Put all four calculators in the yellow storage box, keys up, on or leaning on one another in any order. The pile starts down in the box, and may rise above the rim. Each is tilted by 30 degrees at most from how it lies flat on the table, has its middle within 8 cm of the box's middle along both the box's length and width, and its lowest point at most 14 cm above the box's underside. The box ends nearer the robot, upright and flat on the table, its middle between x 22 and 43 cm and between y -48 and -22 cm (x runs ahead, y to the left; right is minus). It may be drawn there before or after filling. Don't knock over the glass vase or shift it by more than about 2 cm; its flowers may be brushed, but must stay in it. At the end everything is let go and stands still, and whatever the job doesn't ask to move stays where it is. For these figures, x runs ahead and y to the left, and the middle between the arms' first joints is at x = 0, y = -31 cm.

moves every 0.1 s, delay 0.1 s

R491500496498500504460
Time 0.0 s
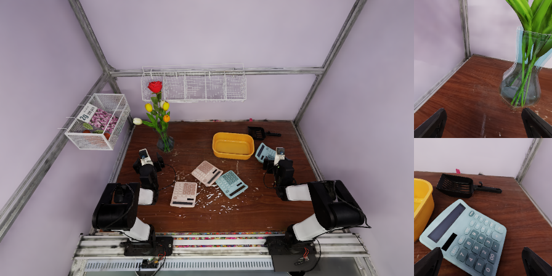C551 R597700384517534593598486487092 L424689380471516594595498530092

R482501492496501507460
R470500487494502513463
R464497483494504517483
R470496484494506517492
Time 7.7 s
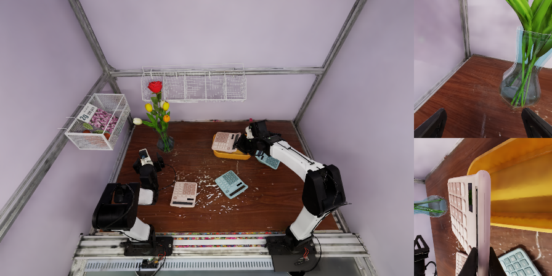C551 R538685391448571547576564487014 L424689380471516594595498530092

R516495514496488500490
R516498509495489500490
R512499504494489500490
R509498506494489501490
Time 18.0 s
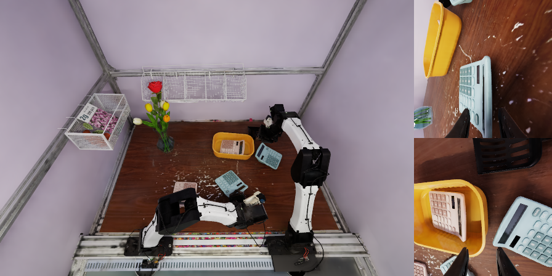C551 R576693405471592528593534484034 L540708338512560579535572440036

L507512513
L507510508498502497500
L505508503498502498490
L504507500498502498490
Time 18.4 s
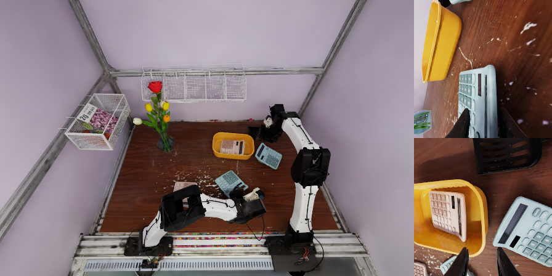C551 R576693405471592528593534484034 L541711343512559580535573441031

L504505499498502498469
L503505499498501498473
L502505499498501498487
L502505499498501498487
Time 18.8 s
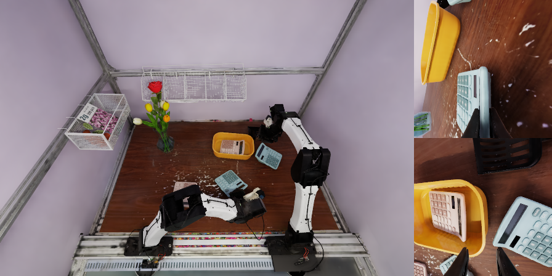C551 R576693405471592528593534484034 L541711343513559579534573440013

L502500499499502497487
L501494498499503497490
L499481499500507495490
L498467499500510493490
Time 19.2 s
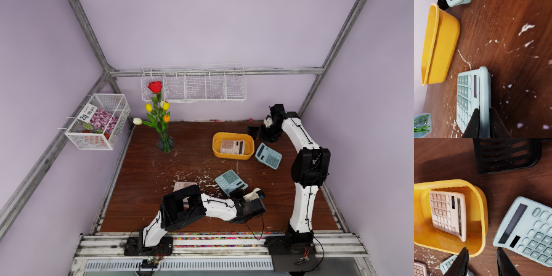C551 R576693405471592528593534484034 L541712343514559580533573440013

L498448506500514491490
L500430514503517489490
L502421528504519488490
L502421537504521488490
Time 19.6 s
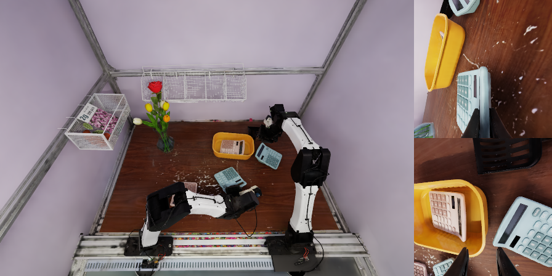C551 R576693405471592528593534484034 L538699347528560575528570434013

L503437539503520491490
L504452536502520493490
L508459532501520494490
L512462519502517493490
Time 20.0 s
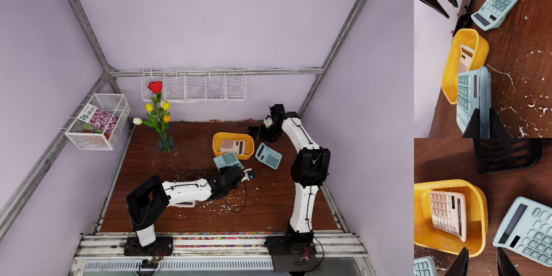C551 R576693405471592528593534484034 L534690361538560570523567430013

L514458522503516492490
L512461526502516492490
L510460536501517492490
L507467529502512493490
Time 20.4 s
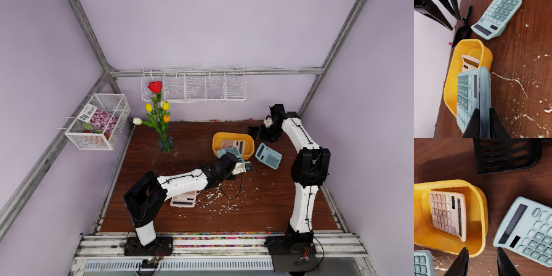C551 R576693405471592528593534484034 L535683371550560563516565425013

L507477527500513495490
L507486526497515497490
L509485533496517496490
L507482525498513495490
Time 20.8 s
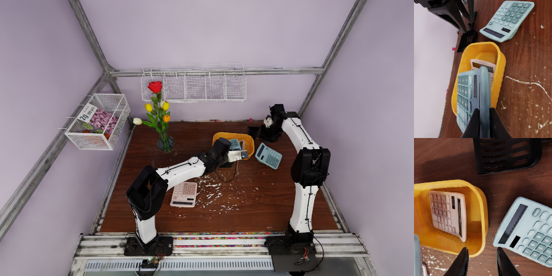C551 R576693405471592528593534484034 L534682383556562555510561422013

L504483523498513495490
L506485518497513496490
L510485519497514495490
L508486517498512496490
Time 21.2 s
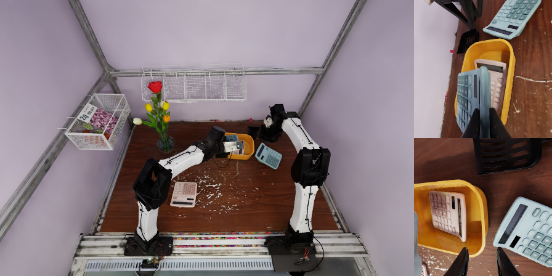C551 R576693405471592528593534484034 L533682391560563549506558418013

L504487514498510496490
L506485507500509496490
L507485504500508496490
L507484504500508496490
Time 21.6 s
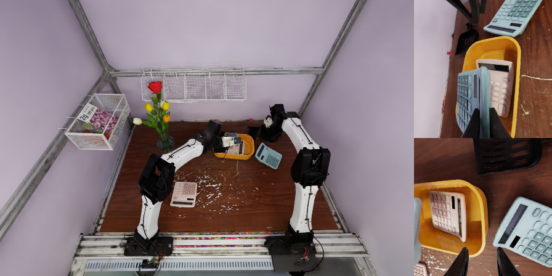C551 R576693405471592528593534484034 L532684397563565543501554416013

L507484506501507496490
L505484508501506496490
L504485507501506496490
L505485507501506496490
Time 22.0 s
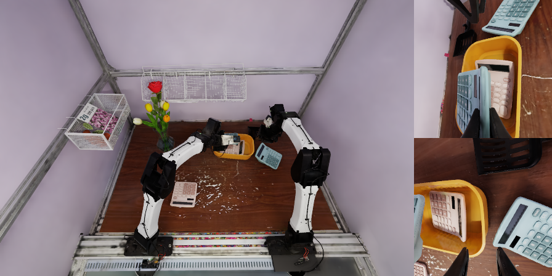C551 R576693405471592528593534484034 L532684399565566539498552414013

L506484505501506496490
L507483502502505496490
L507483499502504496490
L507482498502504496490
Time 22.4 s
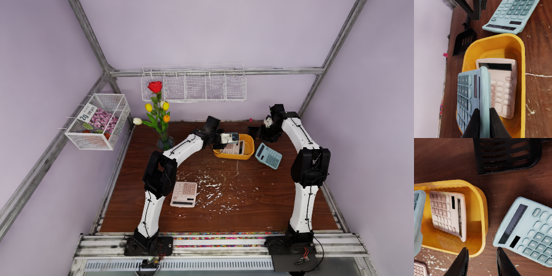C551 R576693405471592528593534484034 L532685401565567537497550414013

L507482499503504496490
L508481499503504496490
L507483500503503496490
L505487500502502497490
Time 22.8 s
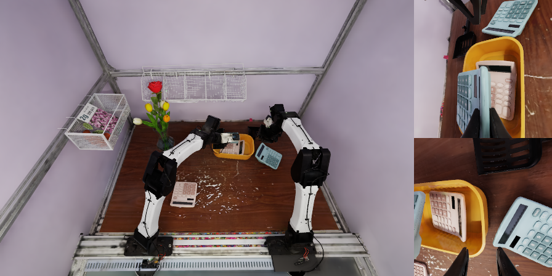C551 R576693405471592528593534484034 L533682401567565536496551414013

L502493500
L501494500
L500495500
L500495501
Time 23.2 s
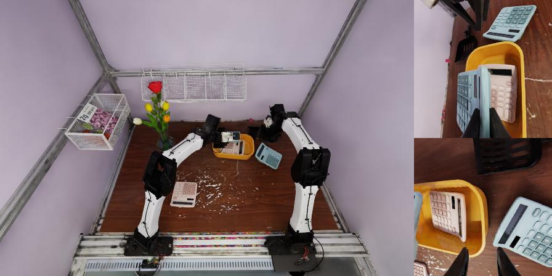C551 R576693405471592528593534484034 L534682400568564535495551414013

L500496501
L500496501
L500496501
L500497501
L500497500
L500497500
L499497500
L499497501
L500498500
L500497500
L500497500
L499498501
L499498500
L500498500
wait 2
L499502500502500500490
L499505500504500500490
L499519500505500501490
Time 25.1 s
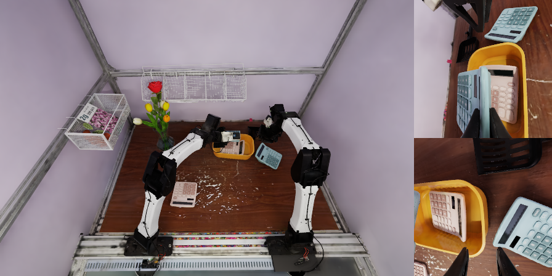C551 R576693405471592528593534484034 L534680401569563536496553415013

L499533500505500501490
L499544501503499502490
L499547502
L501541503
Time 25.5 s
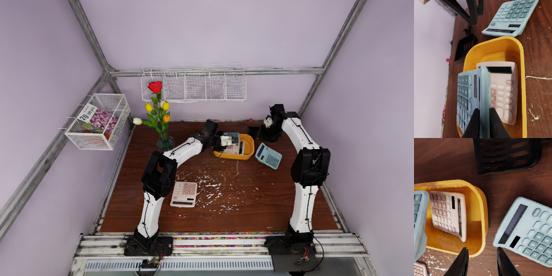C551 R576693405471592528593534484034 L533688400569561539496556417013

L502541504
L501541502
L500543501497500503490
L499541499496500503490
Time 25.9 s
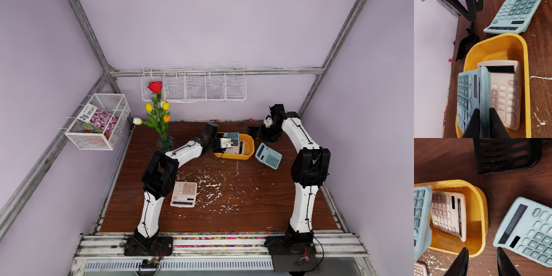C551 R576693405471592528593534484034 L533690401570558542498560420013

L499538499496500504490
L499536498495500504522
L499535498495500504522
L499535498495500504517
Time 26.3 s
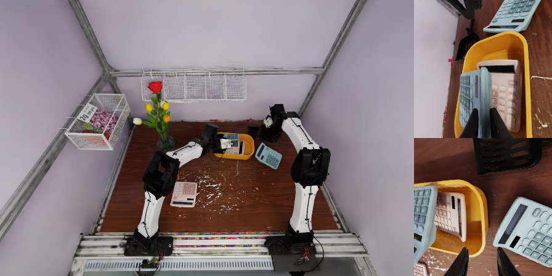C551 R576693405471592528593534484034 L534690402571557542498562421034

L498538497494500504500
L493533493493500505500
L489521489493500504500
L481500484495498504500
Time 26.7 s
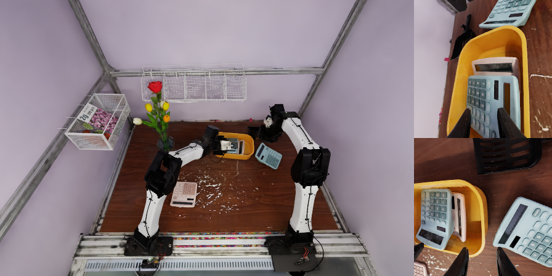C551 R576693405471592528593534484034 L533698401570559540496559419034

L476483479497497504500
L472472471497494507500
L470466466498491509500
L472470464498489511500
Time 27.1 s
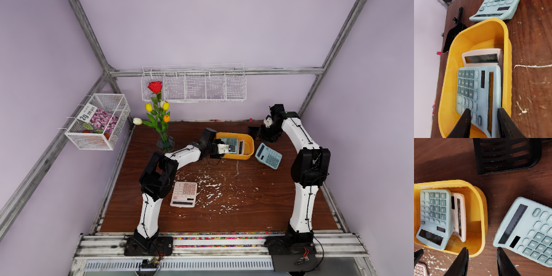C551 R576693405471592528593534484034 L528695396566563541496557418034

L472482460496487512500
L474491455495487514500
L472497453494486514500
L476497465495488512500
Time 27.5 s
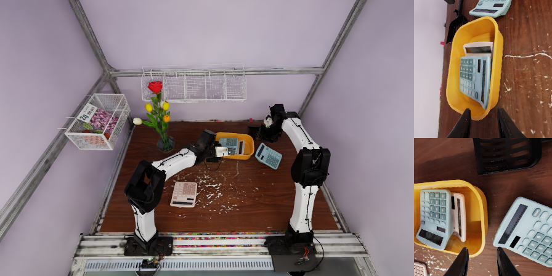C551 R576693405471592528593534484034 L521688385555569547498557418034

L474496466496487511500
L473497464497487512500
L470499455497486514500
L475497464498489511500
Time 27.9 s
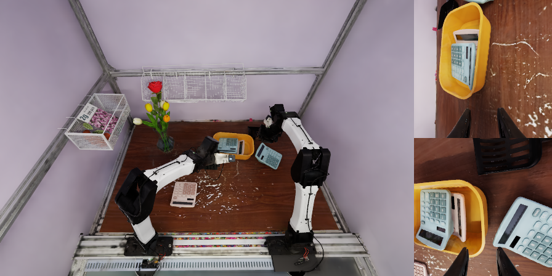C551 R576693405471592528593534484034 L516688374542575550499556417034

L473497465499488511500
L470500464499487512500
L467502456499486515500
L473500465499489512500
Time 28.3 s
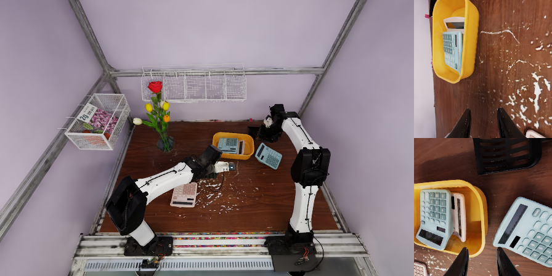C551 R576693405471592528593534484034 L512687361530580553499556417034

L470500467500488512500
L466503466501487513500
L462505458501486515500
L468502465501489512500
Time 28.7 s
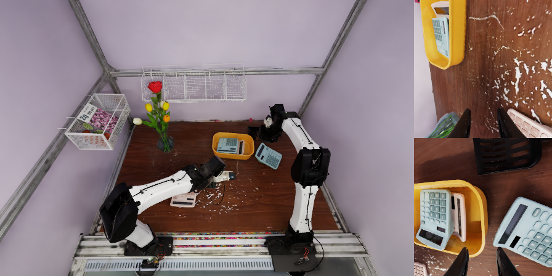C551 R576693405471592528593534484034 L507688350517582555499556417034

L465502469502488512500
L462503468504487513500
L460506461504487516500
L465503469504489513500
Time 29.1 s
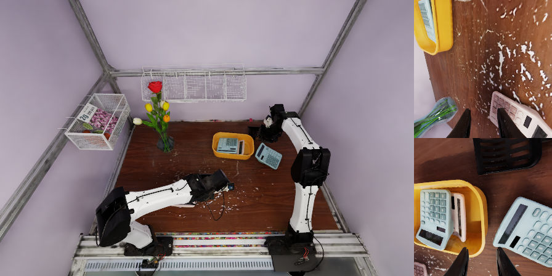C551 R576693405471592528593534484034 L502690342507582557499557418034

L461504473505488513500
L457506473507488514500
L454508467508488516500
L461503475507490513500
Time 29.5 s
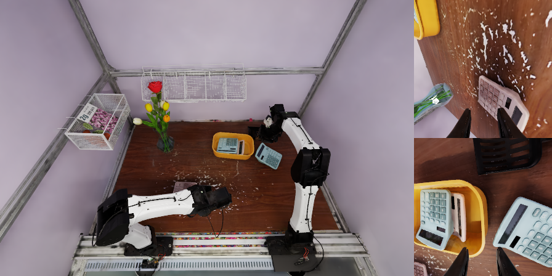C551 R576693405471592528593534484034 L495694330494580560497560420034

L460504481508489513500
L460507484509489513500
L459510483508491515500
L462508485508492514500
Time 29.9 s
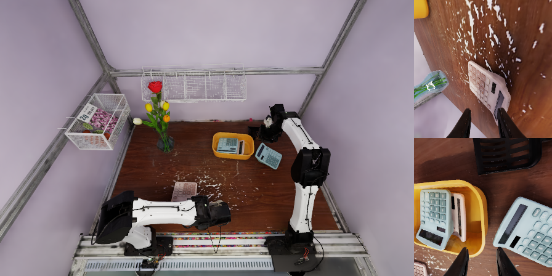C551 R576693405471592528593534484034 L490698324485577562499562422034

L467502491508493511500
L470499494508494510500
L472498496507496510500
L474497498507497510500
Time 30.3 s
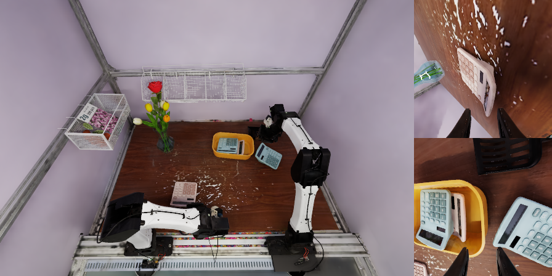C551 R576693405471592528593534484034 L484702319477574563500565424034

L476497498507497510500
L477496499506498510500
L477496499506498510500
L477495499506498510500
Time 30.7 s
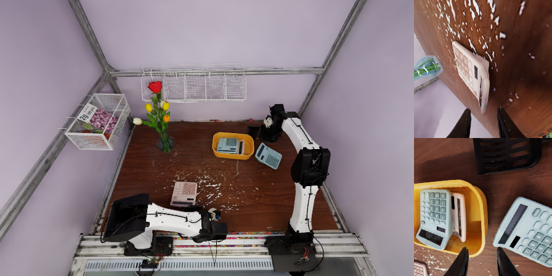C551 R576693405471592528593534484034 L482704318474572564500566425034

L479494500506499510500
L481492502505500510500
L482490503505500509500
L483489504505501509500
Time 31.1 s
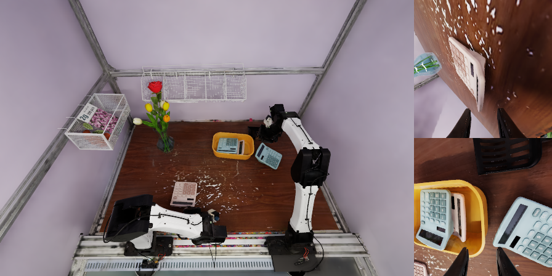C551 R576693405471592528593534484034 L480705317472571564501567426034

L483489504505501509500
L484490504504501509500
L485490503504501508500
L488492502502501507500
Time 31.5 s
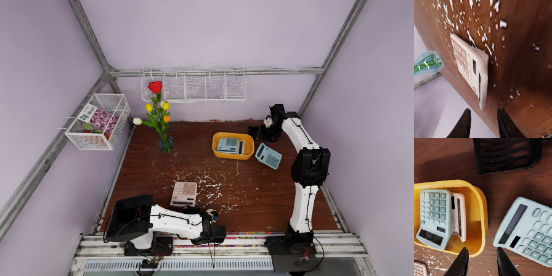C551 R576693405471592528593534484034 L478704317470569566498569428034

L491494501501500505500
L495496500
L498498500
hold
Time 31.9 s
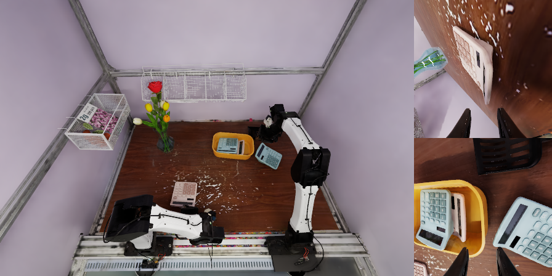C551 R576693405471592528593534484034 L476702318467566567495570429034

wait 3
R498504502500500497500
R497509504500499494500
R497517509500498488500
R494523513499497484500
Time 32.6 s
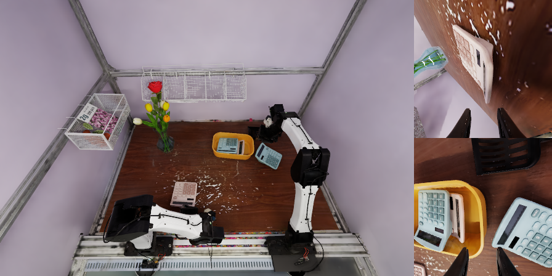C551 R576695406474593527594531484034 L476702318466566567494570429034

R493526515500497481500
R494527515500497479500
R499527513500497479500
R502526514501498479500
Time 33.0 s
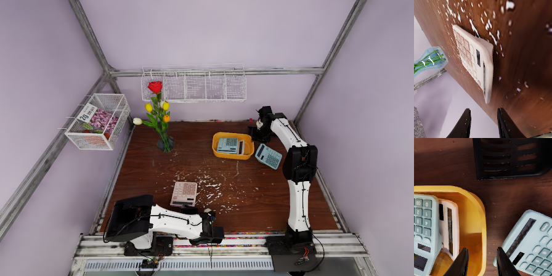C551 R571704410488596525598515489034 L476702318466566567494570429034

R505525510501499484500
R506525507501500489500
R507519505501500493500
R506517503501500495500
